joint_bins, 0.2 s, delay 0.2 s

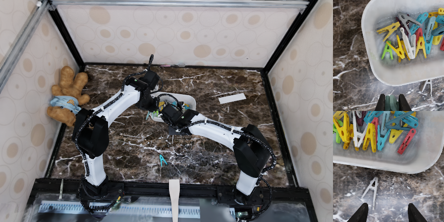R joints 51 104 75 -46 19 48, 283 -37 93, 39 -1 -92, 2 -100 2, 56. L joints -29 110 91 -57 2 -13, 368 101 127, 21 -15 -97, -28 -96 8, 16. Camera -126 17 961, 50 1 -87, 3 -100 0

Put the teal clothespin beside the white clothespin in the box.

132 142 136 129 130 143 162 125 149 137 148 129 163 0
